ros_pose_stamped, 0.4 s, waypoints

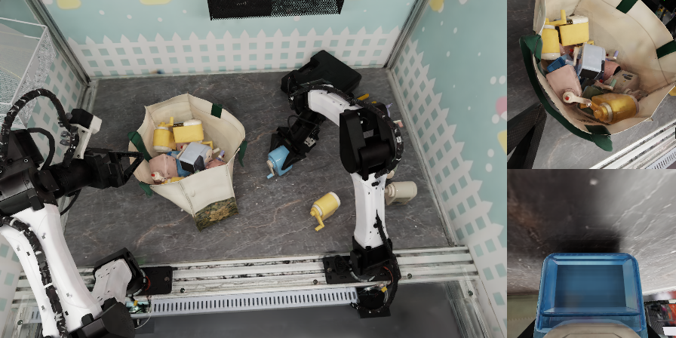R 325 -108 53, -36 52 -78, -86 -51 6, 58. L 204 256 305, 66 -56 -51, -39 -83 41, 94. Camera -158 1 873, 49 -3 -87, -6 -100 0
right_pose: {position: {x: 0.3254, y: -0.1080, z: 0.0529}, orientation: {x: -0.814, y: 0.475, z: 0.303, w: 0.141}}
right_gripper: {position: 0.0582}
left_pose: {position: {x: 0.2040, y: 0.2560, z: 0.3055}, orientation: {x: 0.863, y: -0.091, z: 0.410, w: 0.280}}
left_gripper: {position: 0.0942}

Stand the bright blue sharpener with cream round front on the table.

right_pose: {position: {x: 0.3312, y: -0.1135, z: 0.0356}, orientation: {x: -0.825, y: 0.483, z: 0.262, w: 0.134}}
right_gripper: {position: 0.0178}
left_pose: {position: {x: 0.2040, y: 0.2560, z: 0.3047}, orientation: {x: 0.864, y: -0.091, z: 0.409, w: 0.281}}
left_gripper: {position: 0.0948}
